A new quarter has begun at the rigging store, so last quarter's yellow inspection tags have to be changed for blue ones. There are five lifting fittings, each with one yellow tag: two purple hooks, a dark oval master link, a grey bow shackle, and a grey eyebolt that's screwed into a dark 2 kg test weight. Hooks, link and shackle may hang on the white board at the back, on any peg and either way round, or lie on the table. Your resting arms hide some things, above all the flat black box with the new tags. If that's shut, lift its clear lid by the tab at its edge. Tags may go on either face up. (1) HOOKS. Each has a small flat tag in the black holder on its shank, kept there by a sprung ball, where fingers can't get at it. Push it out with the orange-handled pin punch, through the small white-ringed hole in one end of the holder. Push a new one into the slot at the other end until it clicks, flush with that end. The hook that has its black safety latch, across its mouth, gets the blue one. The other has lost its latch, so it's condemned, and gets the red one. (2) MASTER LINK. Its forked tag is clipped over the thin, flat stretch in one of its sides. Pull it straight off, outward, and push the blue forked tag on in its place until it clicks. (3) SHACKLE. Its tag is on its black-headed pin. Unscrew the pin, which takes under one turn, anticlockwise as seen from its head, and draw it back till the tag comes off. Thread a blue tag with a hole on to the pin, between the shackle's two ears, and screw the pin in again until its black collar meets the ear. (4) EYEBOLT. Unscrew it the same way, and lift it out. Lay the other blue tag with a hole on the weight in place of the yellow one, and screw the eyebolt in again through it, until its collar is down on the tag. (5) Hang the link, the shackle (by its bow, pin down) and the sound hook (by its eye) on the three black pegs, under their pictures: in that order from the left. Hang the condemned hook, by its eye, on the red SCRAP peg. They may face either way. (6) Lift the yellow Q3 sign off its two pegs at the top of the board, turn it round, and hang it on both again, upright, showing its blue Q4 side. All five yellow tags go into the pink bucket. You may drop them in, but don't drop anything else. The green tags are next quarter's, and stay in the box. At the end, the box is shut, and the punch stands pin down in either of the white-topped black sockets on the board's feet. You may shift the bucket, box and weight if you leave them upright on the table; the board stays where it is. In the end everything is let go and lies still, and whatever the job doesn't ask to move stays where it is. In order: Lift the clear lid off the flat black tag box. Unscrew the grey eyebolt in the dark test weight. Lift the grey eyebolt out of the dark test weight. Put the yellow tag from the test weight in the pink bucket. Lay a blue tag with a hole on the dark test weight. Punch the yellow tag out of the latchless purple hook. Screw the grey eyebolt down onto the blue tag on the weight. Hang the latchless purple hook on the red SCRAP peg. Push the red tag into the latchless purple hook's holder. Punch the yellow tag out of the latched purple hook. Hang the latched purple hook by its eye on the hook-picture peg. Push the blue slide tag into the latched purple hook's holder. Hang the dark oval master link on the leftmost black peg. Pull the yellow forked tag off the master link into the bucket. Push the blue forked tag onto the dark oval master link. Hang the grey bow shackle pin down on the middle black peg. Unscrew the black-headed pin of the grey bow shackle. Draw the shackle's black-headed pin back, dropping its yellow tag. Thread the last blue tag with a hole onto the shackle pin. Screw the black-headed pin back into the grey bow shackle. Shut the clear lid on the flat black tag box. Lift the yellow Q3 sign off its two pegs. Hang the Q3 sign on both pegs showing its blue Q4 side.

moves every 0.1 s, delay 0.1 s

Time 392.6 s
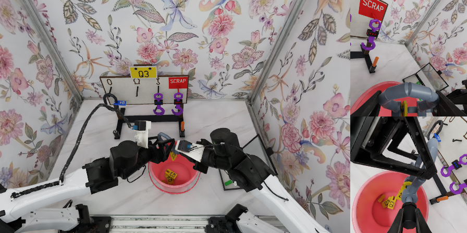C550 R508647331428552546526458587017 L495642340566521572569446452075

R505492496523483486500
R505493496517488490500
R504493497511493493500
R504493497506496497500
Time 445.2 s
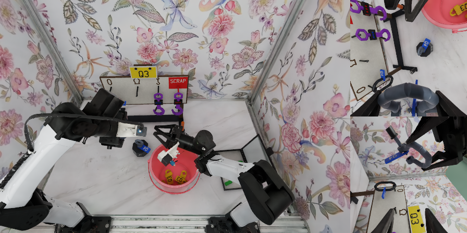C550 R479643350407478530518403486043 L454636347519583553496554416075

R492480482524523499500 L504477505502485473490
R488482482522524498500 L503476505504485474490
R485483482521526497500 L502476506505484475490
R494487491516522497500 L503482505504488481490
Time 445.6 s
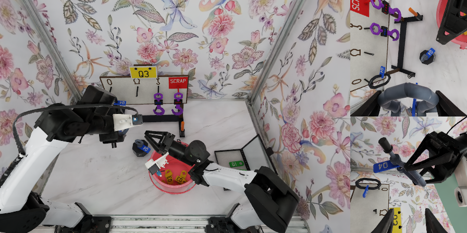C550 R471637341412471537514408463043 L454632349527576559521555419075

R493484497514521497500 L503480506506488481490
R490479502513520498500 L502477507508487481490
R491481503511515499500 L502479506507490484490
R491489506507510498500 L500474507509488483490
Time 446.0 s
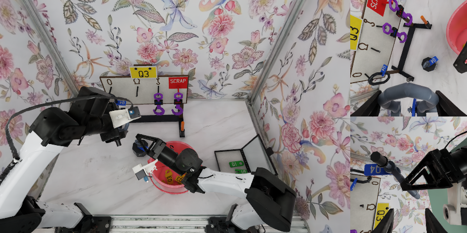C550 R465632337417466545508414450043 L454629350529570566538554425075

R494496512504508497500 L499471508511486482490
R497495511503506498500 L498469508509484481490
R499496507502504499500 L498468508507484480490
R502500504501503499500 L499471506505487482490
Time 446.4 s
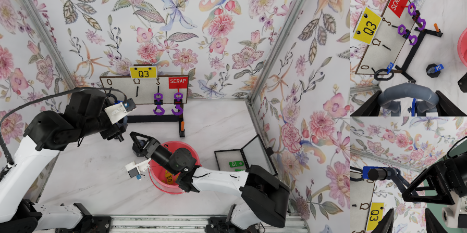C550 R464631339419466548505415447043 L453624353527562573555553435075

R502501503501503498500 L500471505504490482490
R502500503501503498500 L502474504503492483490
R502500503501503498500 L503477504502492484490
R502500502 L504479504501493484490
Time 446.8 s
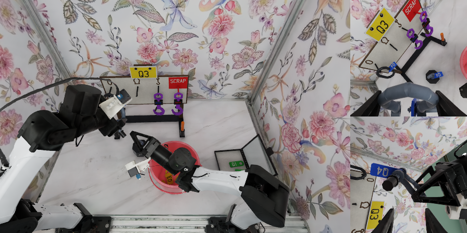C550 R464631340420467549503415447043 L452619353527558577567546442075

R502499501 L503481504500493485490
R502498500 L503481503500494485490
R501497500 L502485501500496488490
R501496499 L501489500500497492490
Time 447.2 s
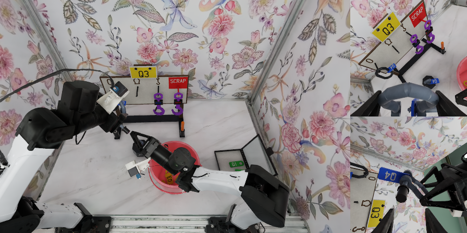C550 R464632341420468550501415447043 L453615354528555579575538446075

R501496499 L501492500500499494490
R502495499 L501492500501500495490
R502496499 L501492501501500496490
R501496499 L501492501501500496490
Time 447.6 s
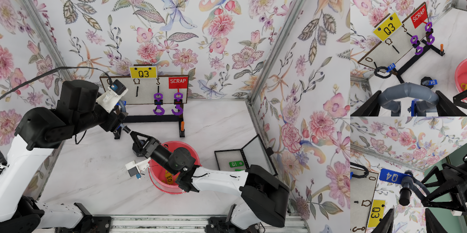C550 R464632341420468550501415447043 L453615354528555579577536447075

R501497499 L502492500501500497490
L502495500
L502498500
L502501500
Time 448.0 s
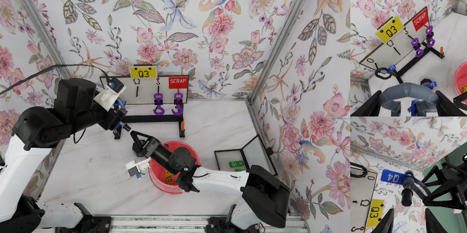C550 R464631340420467550501415447043 L453613354529553579578534448075

hold
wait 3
R498503501501500502500
R496505503502502504500
R496505503501502504500
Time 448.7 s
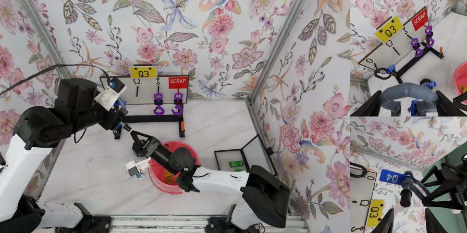C550 R464630340421465550503416446043 L453613354529554579578534448075

R496508504
R492502509
R486497513
R483498515
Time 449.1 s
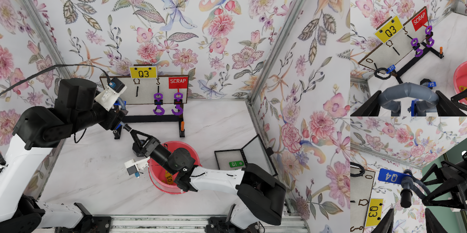C550 R462629342422463551504416445043 L453613354529554579578534448075

R483502513
R488509509
R492512507498500497500
R494514506498500497500
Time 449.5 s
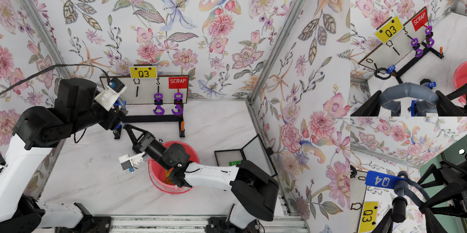C550 R460626344423461550506417444043 L453613354529554579578534448075

R494514506498500497500
R494513505498500497495
R494513505498500497495
R495512504498500497495
R497507503499500498495
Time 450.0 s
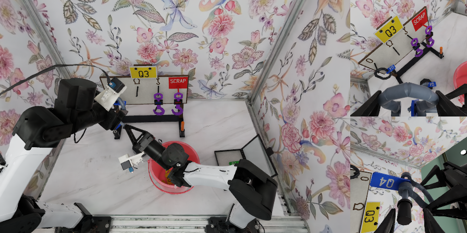C550 R459629345422463551504416445038 L453613354529554579578534448075

R499503501499500499495
R500501500500500500495
R500500500500500500495
R500500500500500500495
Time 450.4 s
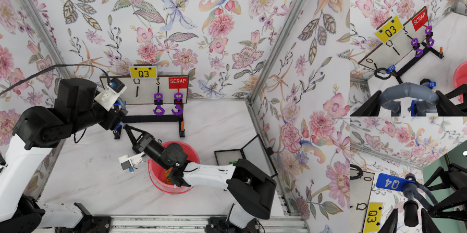C550 R458630345422464551503416446030 L453613354529554579578534448075

R500500500500500500495
R500500500500500500495
R500500500500500500495
R500500500500500500495
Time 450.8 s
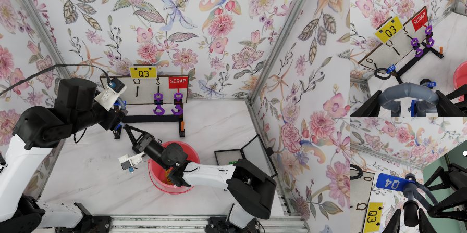C550 R458630345422464551503416446023 L453613354529554579578534448075

R500500500500500500495
R500500500500500500495
R500500500500500500495
R500500500500500500495
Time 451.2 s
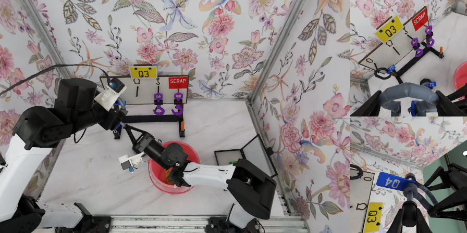C550 R458630345422464551503416446018 L453613354529554579578534448075

R500500500500500500495
R500500500500500500495
R498500501494497504508
R497499502488494509500
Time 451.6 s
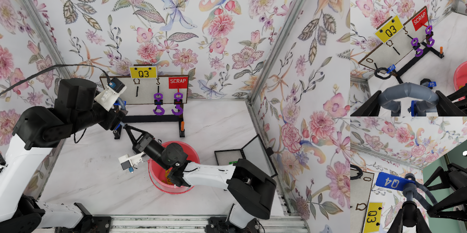C550 R458630345422464551504416446017 L453613354529554579578534448075

R495498503483491512500
R495498503480490514500
R495497503479489515500
R495497504478489515500 L502500499
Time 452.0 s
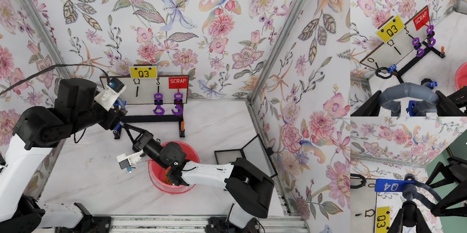C550 R457629346422463551518409462017 L453613355528554580579535449075

R495497504478489515500
R495496504477489515500
R495496504477489516500
R495496504477489516500
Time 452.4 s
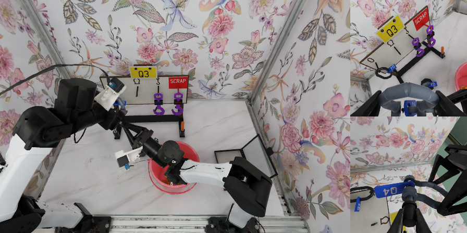C550 R455628347422463551534407485017 L453613355528554580578535449075

R495496504478489516500
R496496503478489516500
R496496503478489516500
R496495504477489516500
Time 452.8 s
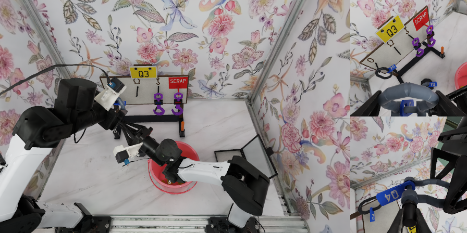C550 R454627348423463551547412508017 L453613355528554580578535449075

R497496503499499501500
R498497502520510487500
R499497501538519475500
R499498501547524468500
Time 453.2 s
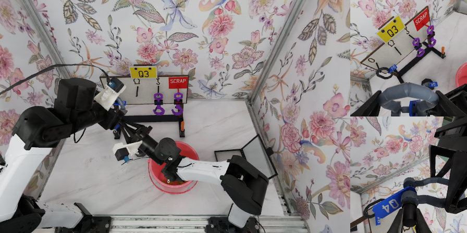C550 R453627349422463551543410501017 L453613355528553580579535449075

R499496499543521471500
R499494497537518475500
R501496500530515479500
R503496504527514481500 L502501499
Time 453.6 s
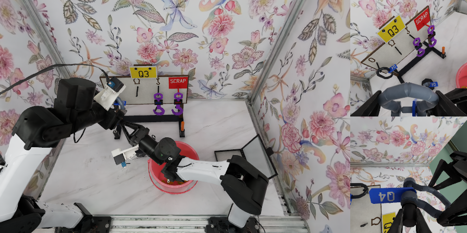C550 R453627349422464551517409461017 L452613355527553580579535449075

R502500505519510487500 L502501499
R501503505513507491500 L502501499
R498504501507504495500 L502501499
R495504498504503497500 L502502499
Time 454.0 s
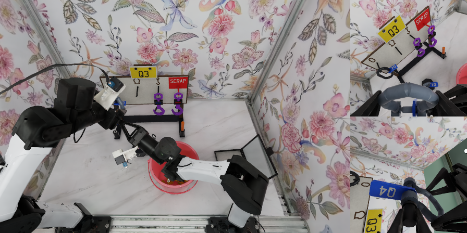C550 R453627349422463550506415448017 L452613355527553580579535450075

R495505498503502498500 L502502499
R497502498502502498500 L502502499
R498500498501502498500 L502502499
R500500501501502498500 L502502499
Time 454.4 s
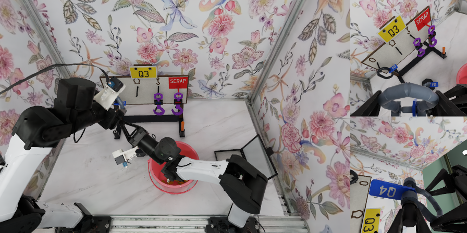C550 R453627349422463550506416446017 L452613355527553580579535450075

R501500503501502498500 L502501499
R501500503483493510500 L502502499
R500500501465484523500 L502502499
R499500501450476533500 L502501499
R499500501442472539500 L502502499
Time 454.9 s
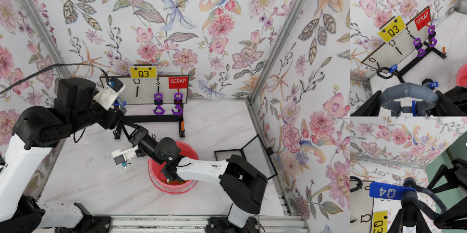C550 R453627349422463551523408468017 L452613355527553580579535450075

R499499501438470542500 L502501499
R499499501436469543500 L501502499
R500498501435468544500 L501501499
R500498500434468545500
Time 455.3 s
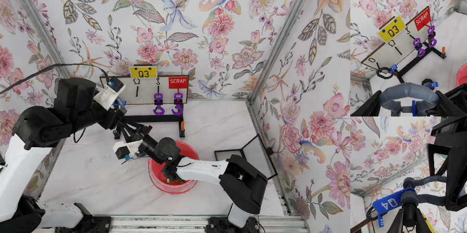C550 R453627349423463551558425533017 L452613355528553580579535449075

R500497501434468545500
R500497501434468546500
R500496501434468546500
R500496502433469546500
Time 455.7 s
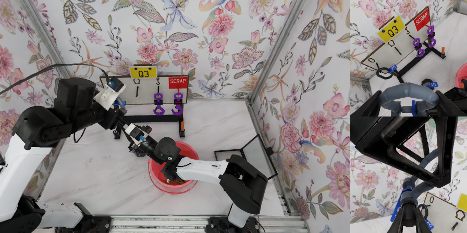C550 R453627349423463551559489580017 L453613355528553580579535449075

R501496502433469546500
R501496503434469545500
R501496503434470545500
R501497504434470545500
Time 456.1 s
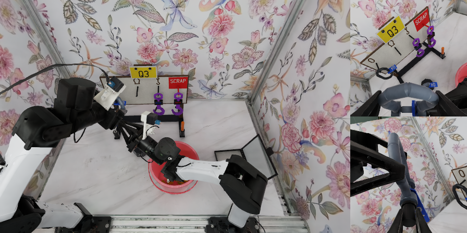C550 R453627349423463552522560577017 L453613355528553580579535449075

R501497504434470545500
R501497504434470545500
R501498504434470544500
R501499505434470544500
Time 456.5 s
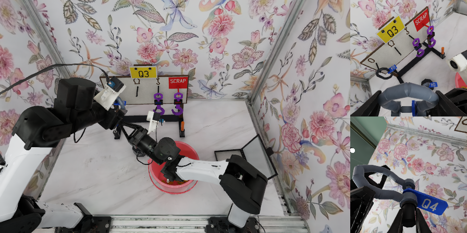C550 R453627350422464552472593524017 L453613355528553580579535449075

R501499505452479532500
R501499505469488520500
R501500505484495510500
R501500505492499505500
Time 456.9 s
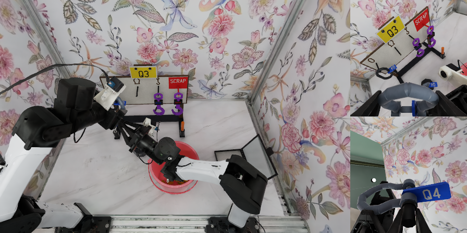C550 R453627350422464551449584481017 L453613355528553580579535449075

R501500505496501502500
R501500505498502501500
R501500505
R501500504
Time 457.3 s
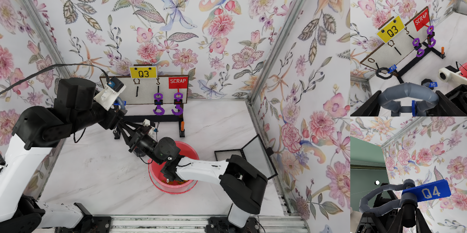C550 R453627350422464551447582477017 L453613355528553580579535449075

R502501504500503499500
R503501503500503499500
R503501503500503499500
R503502503500503499500
R503501503500503499519
R503501503500503499519
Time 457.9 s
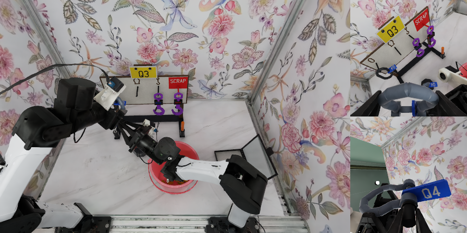C550 R453627350422464552447581477024 L453613354529554579578534448075

R503501502500502499512 L497499502
L495496506503498501490
R501500498 L494495507504497501490
R500499496 L493494507505496502490
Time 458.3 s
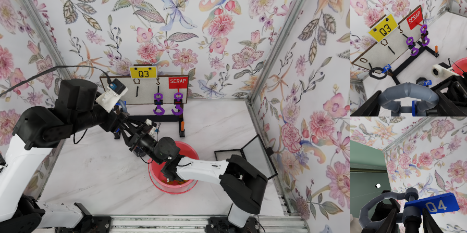C550 R454628352424465555446581477036 L455615353533556576577531444075

R503500493 L494494506505497502490
R507501489 L494493506505497501490
R507501489 L494493505504497501490
R510501488 L496494503503498500490
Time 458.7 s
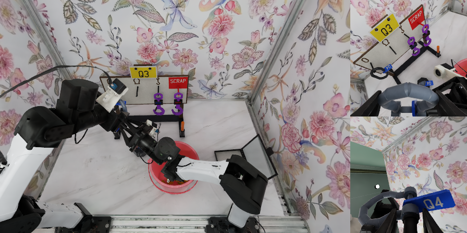C550 R454630351424468556448582476036 L454614354531555578578533446075

R511497488503499502500 L496495501
R512496488503499502500 L498496500
R512495487503499502500 L498497499
R511494487503499502500 L498498499
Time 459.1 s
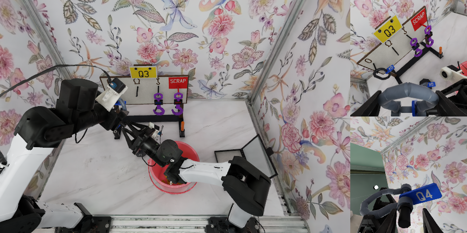C550 R456631350423468556449582476036 L454614354530554579578534447075

R512495487503499502500 L499498499
R510495488503499502500
R507495490520507491500
R505494491536515480500
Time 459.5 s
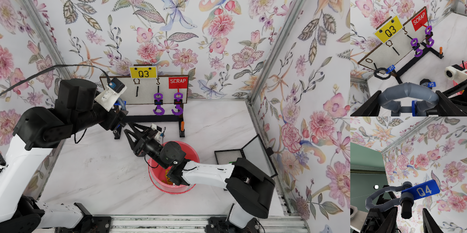C550 R459632349423468556450584479036 L454613354530554579578534448075

R504494492549521470500
R503495492555524465500
R503496492559526462500
R503496492560527461500
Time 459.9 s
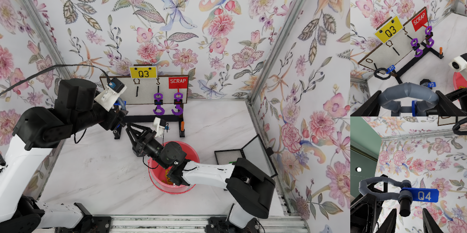C550 R459630349424466556480594529036 L454613354530553579578534448075

R503496492561528460500
R503496492562528460500
R503496492562528460500
R503496492562528460500
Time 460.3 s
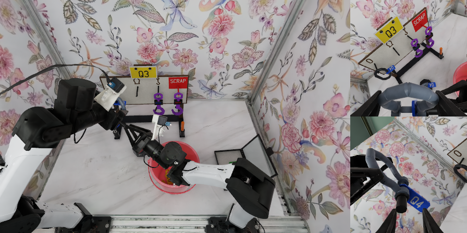C550 R459630348424465555526561574036 L454613354530553579578534448075

R503497493562528460500
R503497492562528460500
R503497492561528460500
R503498492561528460500
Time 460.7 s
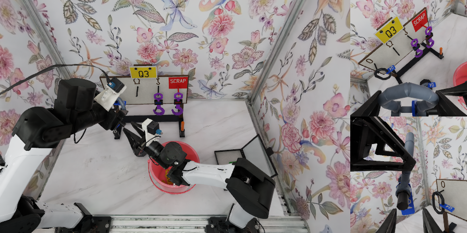C550 R459629348424464555560496580036 L454613354530553579578534448075

R503498493561528460500
R503498492561528460500
R502498493561528460500
R502498492561528460500
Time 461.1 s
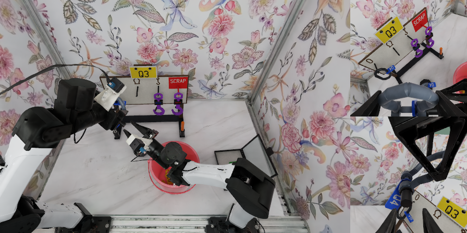C550 R458629347424464554561433542036 L454613354530553579578534448075

R502498492561528460500
R502498492561528460500
R502498492544519471500
R502498492528511483500
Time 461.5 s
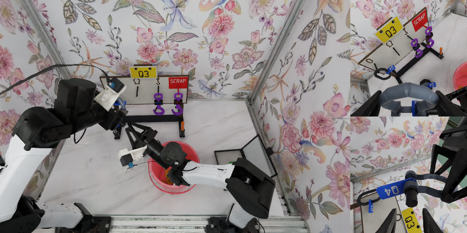C550 R458630347423464553532407484036 L453613354530553579578534448075

R502498492514505492500
R502499492508502496500
R502498493504500499500
R502498493
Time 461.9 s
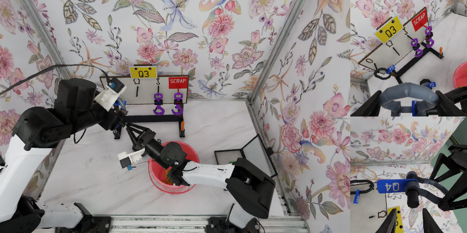C550 R458630347423465553523407472036 L453613354530553579578534448075

R502497493
R502495495
R502495497
R502497499
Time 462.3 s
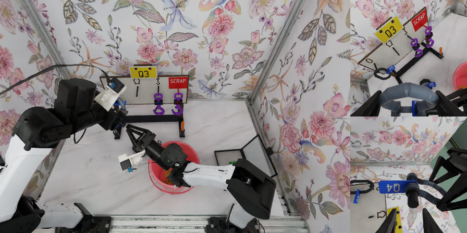C550 R458630345423464552524407471036 L454613354530553579578534448075

hold
hold
hold
hold
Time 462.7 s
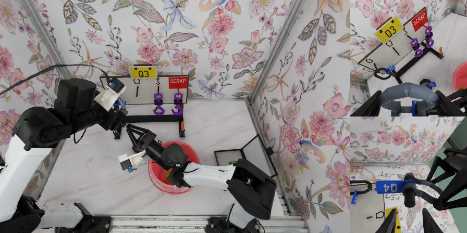C550 R459630345423463552524408470036 L454613354530553579578534448075

R494498502
R490496503498499501500
R486494504497499502500
R484494505497499502500
R483500508497500500500
R484506511497500498500
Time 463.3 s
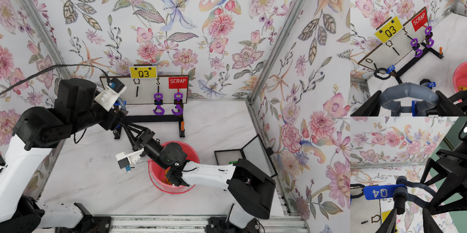C550 R457625345424460550529409470036 L453613354529553579578534448075

R485507512497501497500
R486507511497501497500 L502501499
R488507510497501497500 L503501499
R490507509497501497500 L504501499
